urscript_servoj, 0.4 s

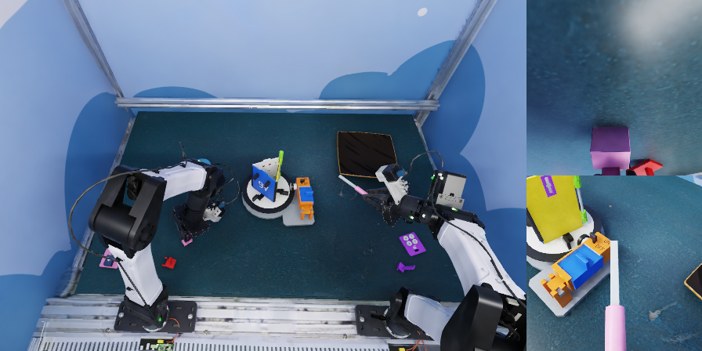R joints -14 64 36 -24 -52 -43, 286 -246 166, 58 65 -49, 74 -68 -3, 11. L joints -21 107 61 -69 -13 27, 214 265 36, -29 35 -89, -77 -63 0, 10. Camera -123 27 847, 57 2 -82, 2 -100 0
servoj([-0.2414, 1.1157, 0.6215, -0.4120, -0.9059, -0.7528]) # right
rq_move(224) # right
servoj([-0.3671, 1.8594, 1.0719, -1.2023, -0.2248, 0.4749]) # left
rq_move(229) # left

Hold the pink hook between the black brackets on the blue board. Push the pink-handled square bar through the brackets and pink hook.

rq_move(255) # right
servoj([-0.3673, 1.8203, 1.1154, -1.2880, -0.2246, 0.4747]) # left
rq_move(255) # left
